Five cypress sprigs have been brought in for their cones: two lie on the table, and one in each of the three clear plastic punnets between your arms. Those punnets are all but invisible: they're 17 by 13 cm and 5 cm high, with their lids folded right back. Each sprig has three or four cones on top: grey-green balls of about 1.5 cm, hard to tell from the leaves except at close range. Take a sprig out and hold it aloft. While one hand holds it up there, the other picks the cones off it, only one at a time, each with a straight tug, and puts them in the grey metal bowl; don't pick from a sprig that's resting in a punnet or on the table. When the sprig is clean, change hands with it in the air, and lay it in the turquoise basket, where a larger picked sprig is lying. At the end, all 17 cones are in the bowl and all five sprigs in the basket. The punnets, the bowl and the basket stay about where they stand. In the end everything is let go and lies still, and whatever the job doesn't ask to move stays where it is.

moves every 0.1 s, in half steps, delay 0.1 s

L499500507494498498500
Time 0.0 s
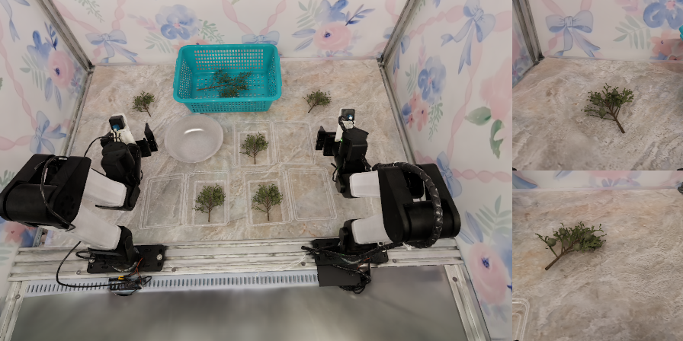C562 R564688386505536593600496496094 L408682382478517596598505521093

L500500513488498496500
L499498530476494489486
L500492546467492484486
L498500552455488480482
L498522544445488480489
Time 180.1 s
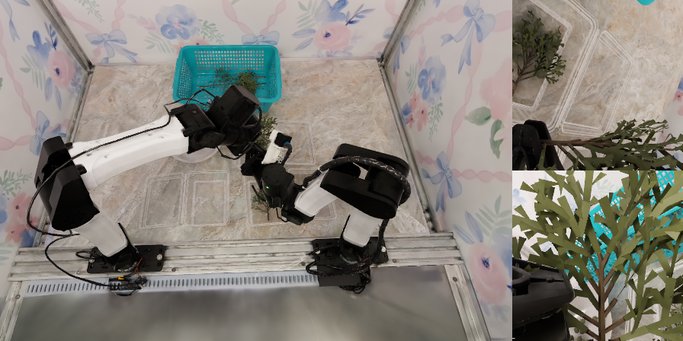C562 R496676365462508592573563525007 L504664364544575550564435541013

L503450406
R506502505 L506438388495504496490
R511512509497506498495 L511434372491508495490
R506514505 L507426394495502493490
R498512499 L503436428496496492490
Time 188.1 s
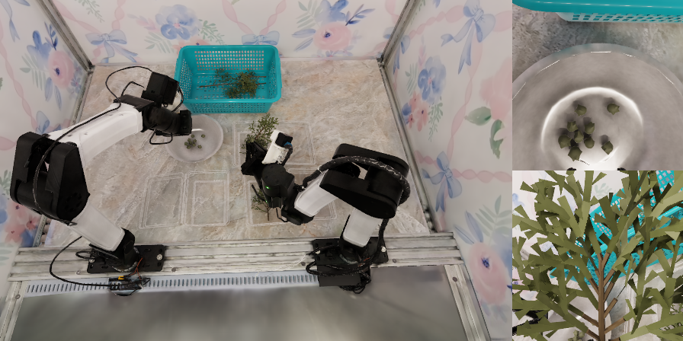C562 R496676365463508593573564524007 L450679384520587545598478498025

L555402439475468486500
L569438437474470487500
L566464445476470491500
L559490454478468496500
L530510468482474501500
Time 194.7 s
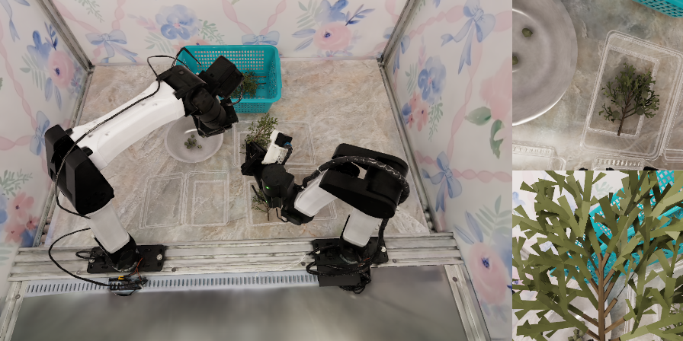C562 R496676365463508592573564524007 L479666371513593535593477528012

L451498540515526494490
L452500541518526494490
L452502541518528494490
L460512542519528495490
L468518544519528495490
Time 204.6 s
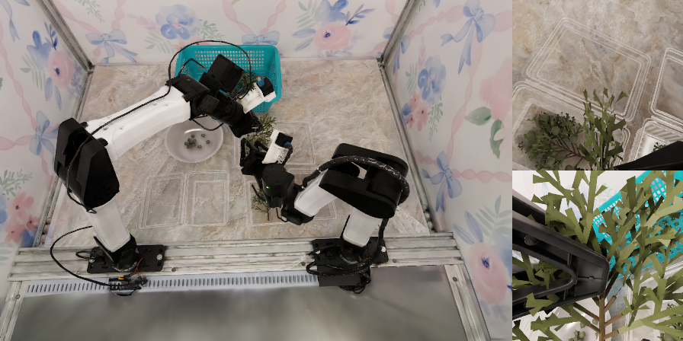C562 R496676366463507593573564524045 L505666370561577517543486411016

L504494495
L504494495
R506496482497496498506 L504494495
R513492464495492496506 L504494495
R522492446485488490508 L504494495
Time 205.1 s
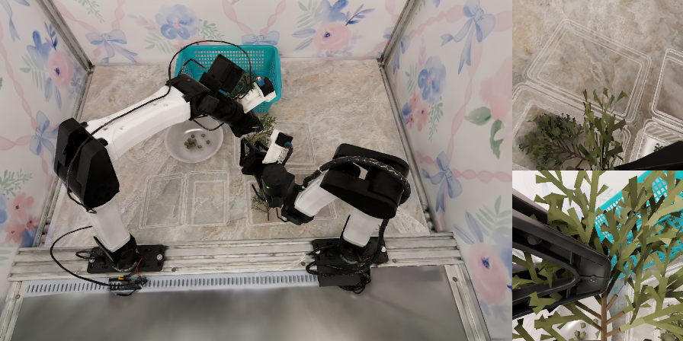C562 R497675365463507592573564524049 L505666370561577517543486411016

R527500437474484482505 L502494497
R521522463462484470494 L494486511502502501490
R514554488453486456492 L483478528506504505490
R505580504453488450488 L471466551513504510490
R503580505456488453492 L461464569518506516490
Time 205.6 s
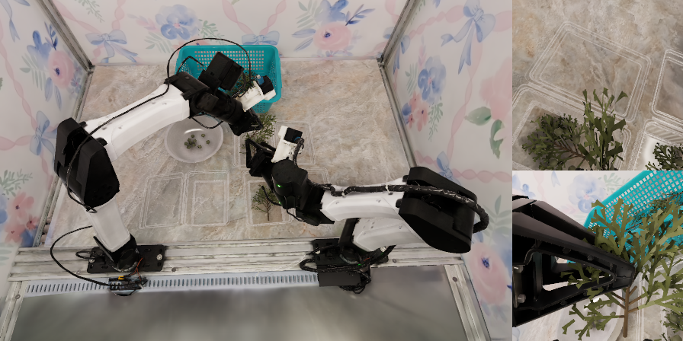C562 R499667359456518588573565523046 L504664372562577518542487410016

R507568498460490461495 L455470574518506522490
R507548495471492472500 L462492549511506521490
R505532497474494477493 L456500547513506523490
R507530501473494479494 L451502553513506525490
R506524505473494479500 L446494572519504528490
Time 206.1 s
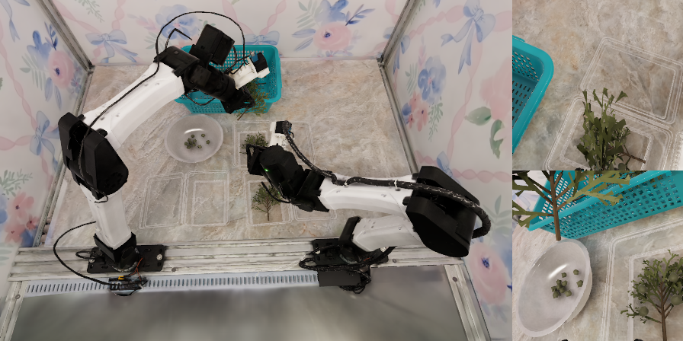C562 R499675360457542580583553516035 L499656384558577525540500408016

R505522504478496483500 L455496561517502524490
R504530498476494479500 L450504557517502524490
R507536498474494477500 L449512559519504525490
R508532503473494476500 L445510576526504525490
R507526501479496481500 L453512563521502522490
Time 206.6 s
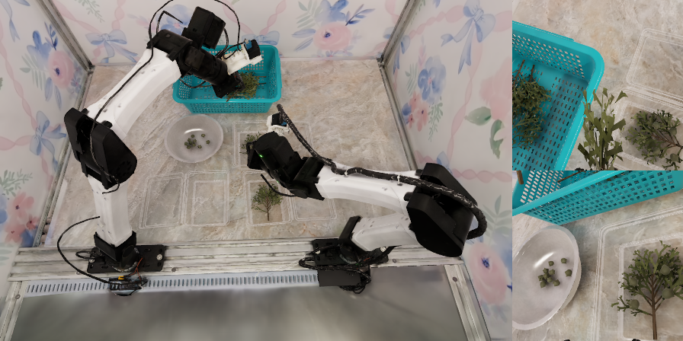C562 R499676362460556573587548512034 L490653398550579536537518409016

R507530498476494479494 L452512564522500520490
R508532496476494476494 L456510572527502521490
R509530502473494473500 L453508585532502520490
R510530500473492473500 L448508599537500521490
R511534499471492472500 L445508602538500522490
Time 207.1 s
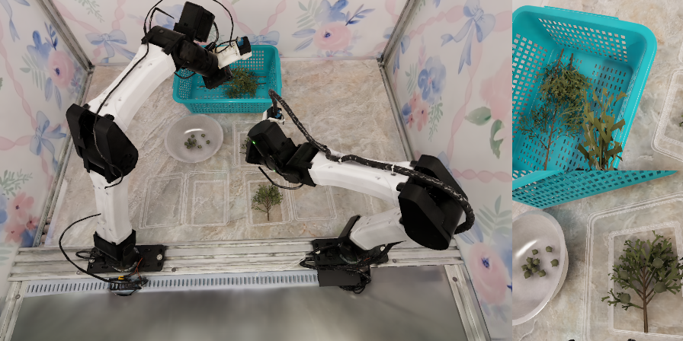C562 R499678363463566565591542509029 L483656408543578545534532411016

R512536494471492472500 L448506599540500521490
R512536494468492473500 L449508600540500521490
R513534493468492473500 L448510599540500521490
R515532494470492474500 L448516599537500521490
R517534491470492474500 L448530596533500526490
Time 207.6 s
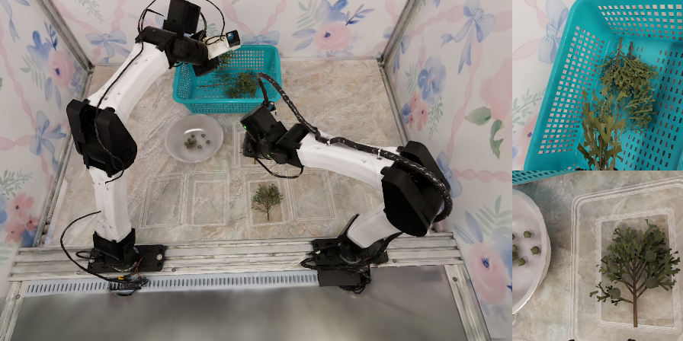C562 R498681365470579553595532506029 L473655425537570561529554421016

R517534491468492473500 L450538596532500527490
R517534491469492471500 L450540593532500527490
R517532491469492471500 L460554580527500531490
R520532488468492473500 L464568568521500532490
R523530487468492473500 L472586559514500534490
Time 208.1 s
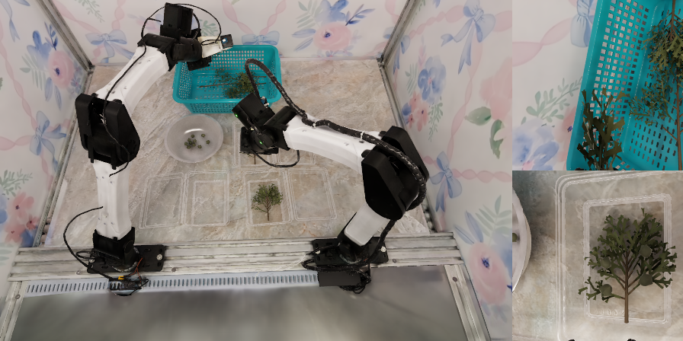C562 R498684367478589540597521506029 L465662440529563572519570431016

R521526486474494477500 L480572542509500527490
R522526484474494477500 L480578532503500528490
R522526484474494477500 L483582525501498528490
R520526488474494477500 L486584522501498528490
R520526488474496477500 L488590519496498528490
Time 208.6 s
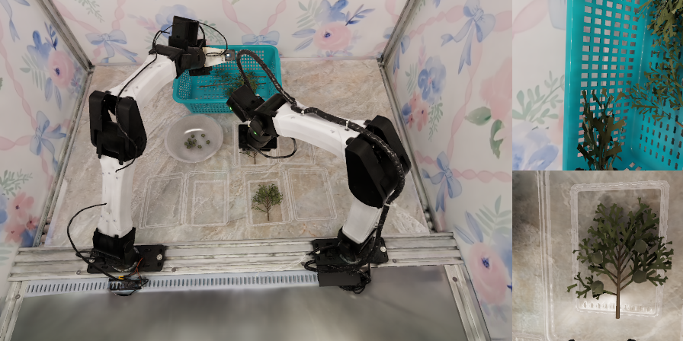C562 R498686368485594529599513507029 L463675445521564574506574433016

R521524486476496479500 L489588514495498526490
R521520486478496480500 L491574511497498523490
R522518484479496481500 L496554512498498519490
R522518484481496482500 L499538512500498516490
R522518484481498485500 L497536510500498513490
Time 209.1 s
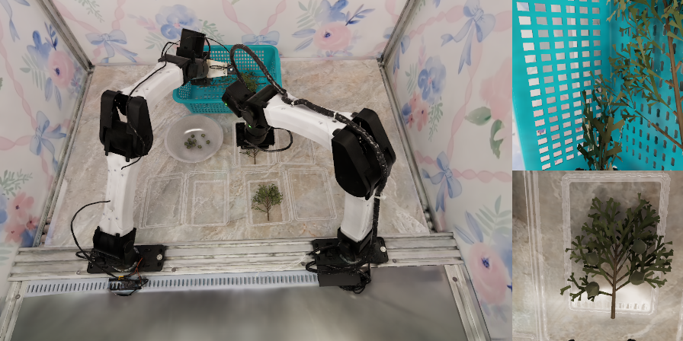C562 R498688368492597521599507509029 L461688446513569571497572430016

R522518484483498486500 L497532510501498511490
R521516486484498488500 L497526513501498511490
R518516486485498486500 L499526512501498511490
R518516486485498486500 L499530512501498511490
R517516488485498486500 L500530510500498510490
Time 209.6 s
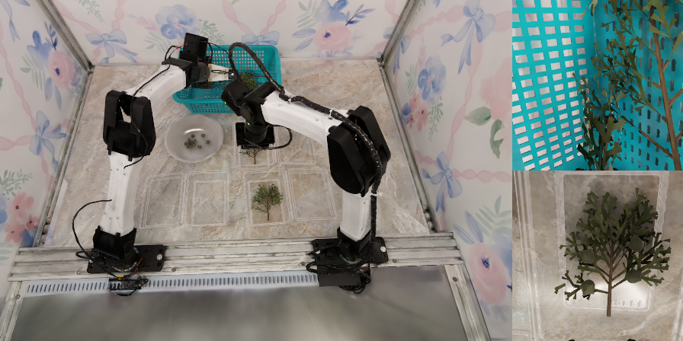C562 R499689368494598517599504509029 L460692447510570570493571430016

R517514488487498487500 L500522510501498508490
R512508491491500493500 L503516510502498507490
R508504493495500496500 L503508510503498505490
R507502495 L503506510
R505502497 L503508510
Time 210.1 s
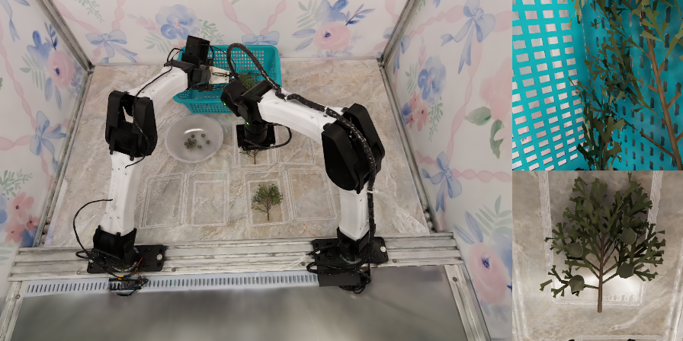C562 R500691367498599512600500510029 L460694447508571570492571430016

R504502498 L501508508
L502508507
L501504506
hold
L500496503
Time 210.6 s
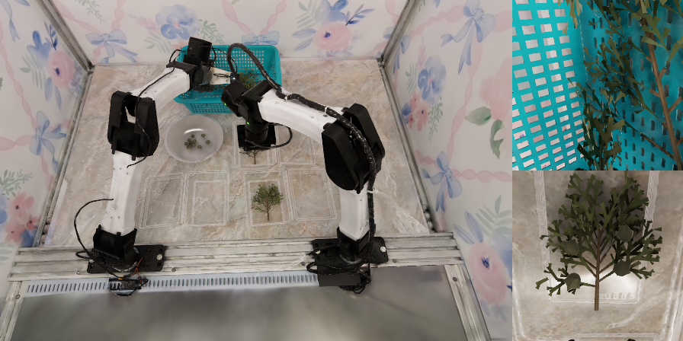C562 R501691366499599512600500510029 L460696448506570571491571430016

hold
hold
hold
R499518502 L499494504498500499527
R499534502500504500500 L500488510498500499527
R499558502 L499478494498500499522
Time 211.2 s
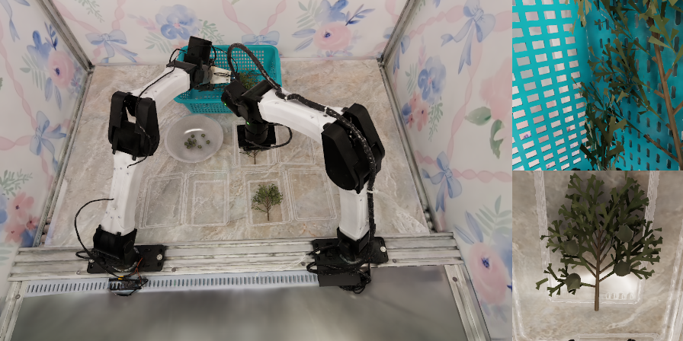C562 R501691367499599512600500510029 L461694449507569572491572431031

R500574500500506500500 L494480472
R499568502 L489468449492500501500
R493554505503506502500 L488434437
R492540507505506504500 L491390437
R492532507505504504500 L494362447505498497500
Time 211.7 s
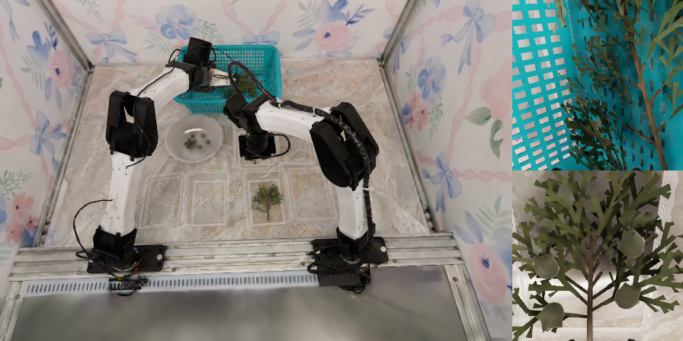C562 R502703366501600510600498509029 L460694445506572569490569429042

R496528502503504502500 L492370455
R497526500 L491398460
R497520500 L490430464494496501500
R498516499 L488442463493496499500
R498514499 L488442463496498499500
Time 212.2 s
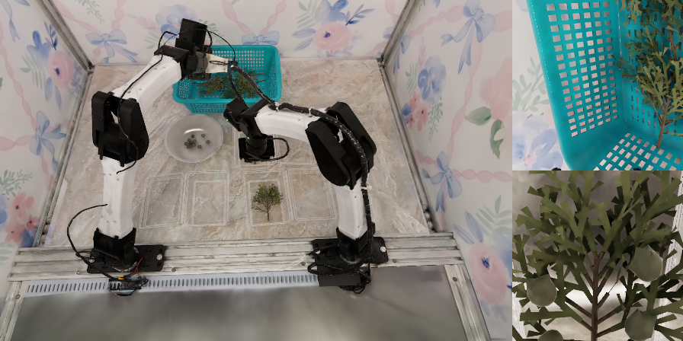C562 R501707366500599511600499508029 L460675440506570571490572431042

R500514497 L489436466
R501514496 L491430470
R501512496 L491430473
R501512496 L493436474
R501510496 L493442474
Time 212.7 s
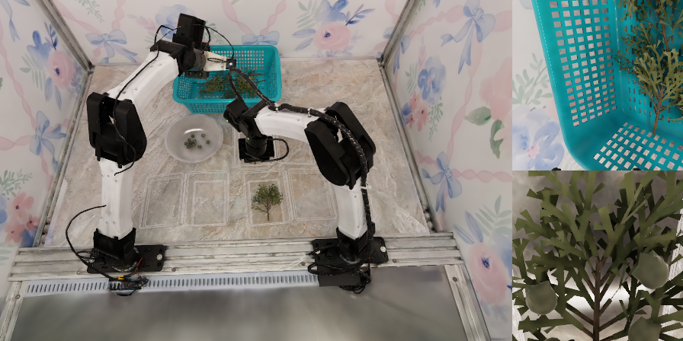C562 R501707366500599511600499508029 L459671438506571571489571430042

R501510496 L492446471
R501508496 L491446470
R498504499 L491448473
L493454474
L493464477
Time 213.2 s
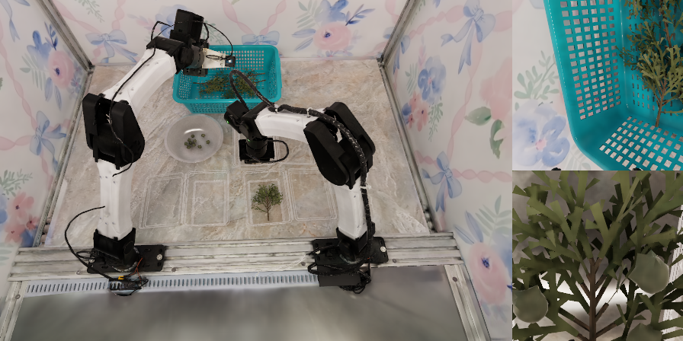C562 R501709366500599511600499507029 L459667437506570571489571431042

L493472477
L492472478
L492472478
L492476481
L495488486
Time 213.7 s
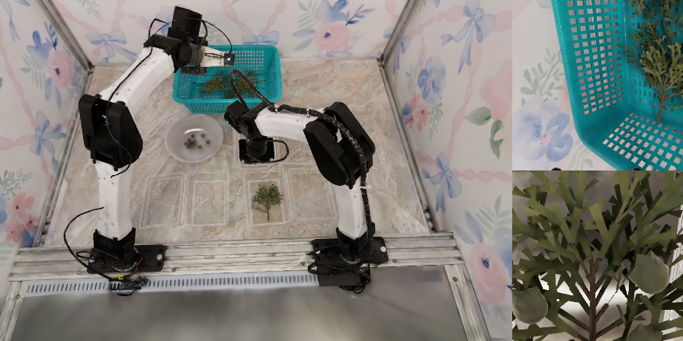C562 R501709366500599511600499506029 L459664435507569572490572431042

L498504493
L500516497
L501518498
L502514501
L500510503
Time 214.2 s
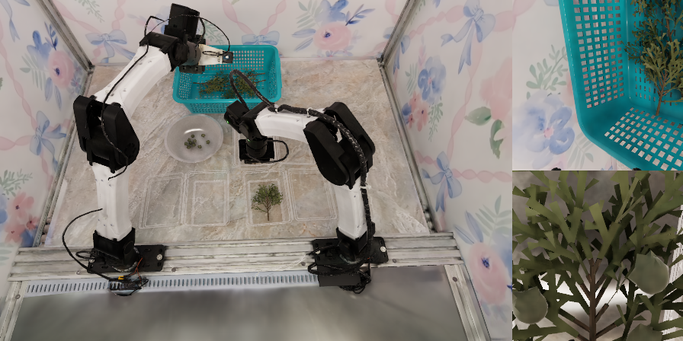C562 R501709366500599511600499506029 L458662434507570571491572431042

L502508504
L502508504
L502508504
L502508504
L502506504
L502506504
L500506503
L500506503
L500506503
L502504501
hold
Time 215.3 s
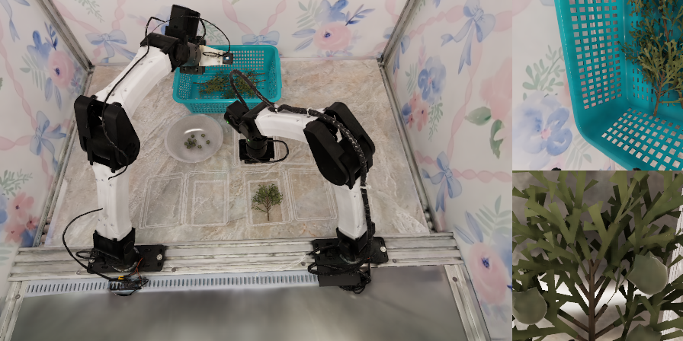C562 R501709366500599511600499506029 L458663434506570571491571430042

hold
hold
R500500500500500500472
R500500500500500500472
R500500500500500500490
